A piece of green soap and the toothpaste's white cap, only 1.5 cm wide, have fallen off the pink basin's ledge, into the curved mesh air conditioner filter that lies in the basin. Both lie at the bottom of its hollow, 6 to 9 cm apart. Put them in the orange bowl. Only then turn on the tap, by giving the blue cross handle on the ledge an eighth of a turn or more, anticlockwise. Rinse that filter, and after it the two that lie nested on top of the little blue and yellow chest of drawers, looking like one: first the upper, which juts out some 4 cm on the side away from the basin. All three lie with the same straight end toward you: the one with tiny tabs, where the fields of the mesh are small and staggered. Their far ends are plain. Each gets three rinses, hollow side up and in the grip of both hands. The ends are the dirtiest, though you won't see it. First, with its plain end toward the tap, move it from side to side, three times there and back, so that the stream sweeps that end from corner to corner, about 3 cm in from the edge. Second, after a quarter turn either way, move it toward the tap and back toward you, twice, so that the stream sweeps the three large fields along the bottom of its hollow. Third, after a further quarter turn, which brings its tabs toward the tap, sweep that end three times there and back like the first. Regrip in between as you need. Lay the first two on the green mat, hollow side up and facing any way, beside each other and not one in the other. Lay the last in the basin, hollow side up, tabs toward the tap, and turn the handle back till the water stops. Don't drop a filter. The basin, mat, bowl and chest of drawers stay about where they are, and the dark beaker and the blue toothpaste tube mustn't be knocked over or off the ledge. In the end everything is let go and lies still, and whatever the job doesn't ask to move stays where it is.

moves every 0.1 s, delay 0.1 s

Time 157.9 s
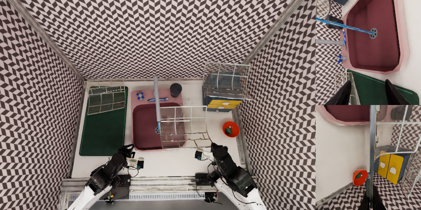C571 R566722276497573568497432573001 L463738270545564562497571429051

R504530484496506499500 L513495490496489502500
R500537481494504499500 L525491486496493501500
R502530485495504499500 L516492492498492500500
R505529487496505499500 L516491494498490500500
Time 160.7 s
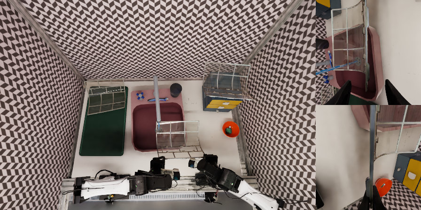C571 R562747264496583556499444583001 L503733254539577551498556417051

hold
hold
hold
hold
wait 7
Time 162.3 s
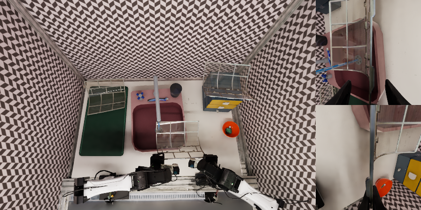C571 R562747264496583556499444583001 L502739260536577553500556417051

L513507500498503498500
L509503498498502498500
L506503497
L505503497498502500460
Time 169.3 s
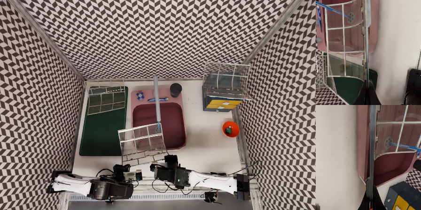C571 R510749262487583554486445582001 L455743249528578555512554417001

R498496502 L498494504
R499497501 L500494503
L501495502
L501496502
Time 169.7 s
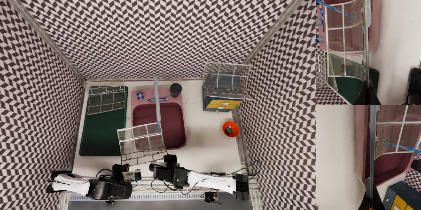C571 R509747263487582555486444581001 L454742250528577557512556418001

L502497501
R501501499 L502498500
R501501499 L502498500
R501501499 L502498501
R501501499 L502499501
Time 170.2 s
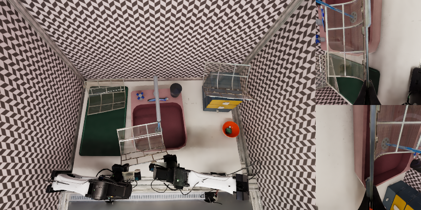C571 R508747263487582556486443581001 L454742250528577557512556418001

R501501500 L502499500
R501502500 L502499500
L502499500
L502499501
L502499501
L502499500
L502499500
L502499500
hold
L502499500
R516502502500501500500 L516499505500501499500
R530502504 L530498510
R541502505500502500500 L542498513500503499500
R547500505500503499500 L549499512499505499500
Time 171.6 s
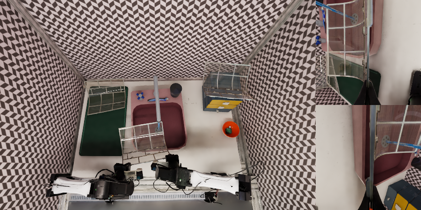C571 R513747264487582556489443581001 L458742251528577558512557418000

R548500504500503499500 L549499512499506498500
R546501503 L547500511499506499500
R547501502499502498500 L548501509499506499500
R547501501499502498500 L548500508499506499500
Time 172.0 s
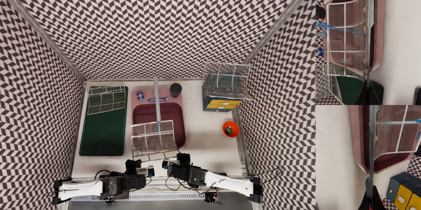C571 R528747265489581557493442581001 L472741255530576557509557419000

R545502500499502498500 L546501508498506499500
R544503499499502498500 L546503507498507500500
R544503498499502498500 L546503506498507500500
R544503497499502498500 L545503505498507500500
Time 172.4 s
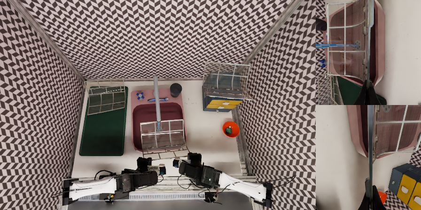C571 R542747266492581557496442581001 L487740258532576556506558419000

R545503495499502498500 L546503504498507500500
R545503494498502498500 L546504503497507500500
R544504494498502498500 L545504503497507500500
R514504496498499498500 L516505500497504500500
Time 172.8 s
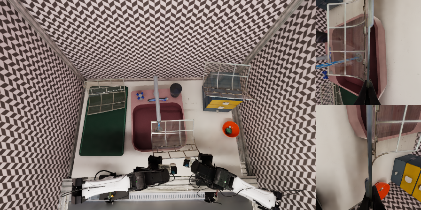C571 R557746265495581558501442581000 L501740260535576555502558419000

R484503498499496499500 L486506496497502500500
R461503501499494499500 L464506494496500501500
R453501503499494500500 L455505493497498500500
R453499503500495501500 L455504492497498500500
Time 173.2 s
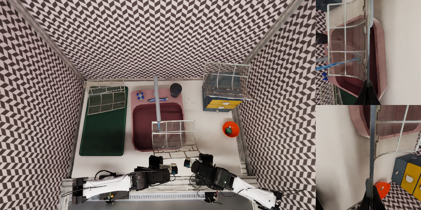C571 R554747265495582557499443582001 L498741260535576555502558419000

R456499501500495501500 L458504492498498499500
R456499500501495501500 L458504491498497499500
R455498500501495501500 L458503490498497499500
R457498499501494501500 L459503489498497499500
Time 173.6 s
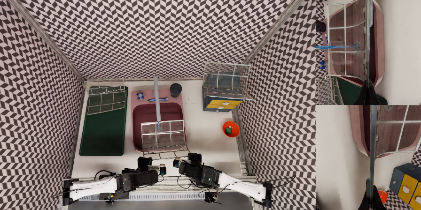C571 R539747265493582556495444582001 L484741258532577556505557418000

R457498498501494501500 L459503488498496499500
R457499497501494500500 L460504487499495499500
R459499496501494500500 L461504487498495498500
R457499495500494499500 L459504486498495499500
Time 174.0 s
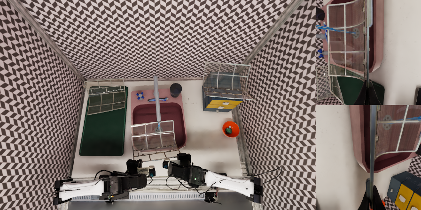C571 R525747265490582556492443582001 L470741255529577557508557418000

R457500494500494500500 L459504485498495499500
R458500493500494499500 L460504485499495499500
R487501498500497499500 L487505495499497499500
R515501503501500499500 L514505506499498499500
